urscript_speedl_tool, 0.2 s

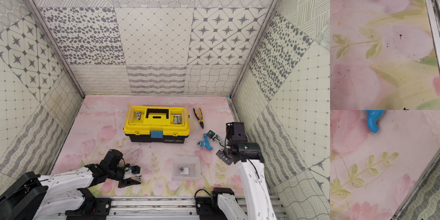R 291 677 327, 20 89 42, 67 -44 60, 54. L -133 837 250, 78 63 -2, 0 -3 -100, 34. Camera 873, 0 76 65, 100 0 0

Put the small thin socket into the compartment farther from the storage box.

speedl(in_tool([0.000, 0.000, 0.000, 0.00, 0.00, 0.00]), a=5) # right
rq_move(107) # right
speedl(in_tool([-0.001, 0.003, 0.002, -0.01, -0.01, 0.00]), a=5) # left
rq_move(159) # left
